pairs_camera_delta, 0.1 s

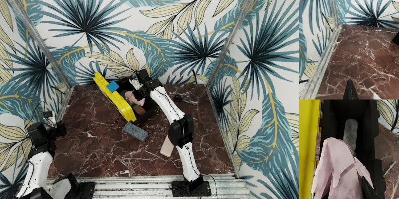R -72 -28 917, -38 16 91, 76 -52 40, 34. L -500 131 829, -16 -40 90, 98 -14 11, 0. Camera 925, 0 -60 -80

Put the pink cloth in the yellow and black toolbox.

R: position x=+4 y=+39 z=+47 rotation rx=-6.1 ry=+4.5 rz=-3.4 grip=-5 | L: position x=+0 y=+0 z=+0 rotation rx=+0.0 ry=-0.1 rz=+0.0
